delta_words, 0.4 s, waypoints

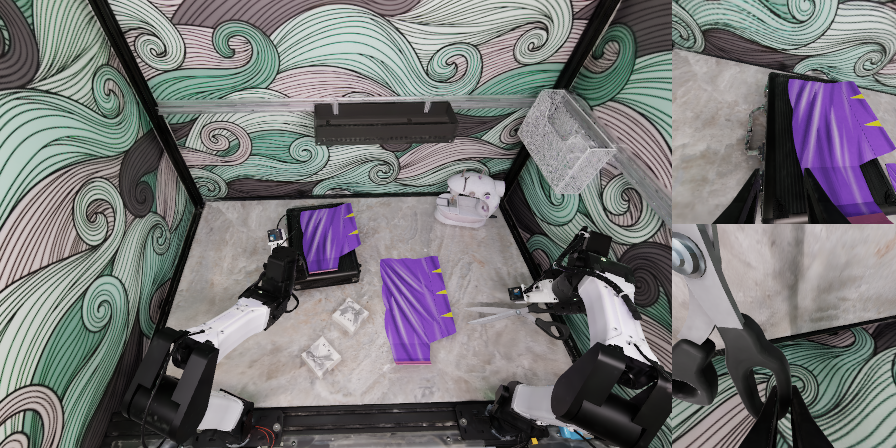R 536 738 368, 28 93 23, 1 -25 97, 10. L -134 746 503, 1 49 87, 98 -18 10, 37. Camera 884, -1 77 64, 100 1 0

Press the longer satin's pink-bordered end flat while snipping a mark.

R right 32 down 4 away 72 tipaway 21 cw 1 tipright 2 close 10 L right 49 up 22 near 27 tipnear 2 cw 1 tipright 2 close 1
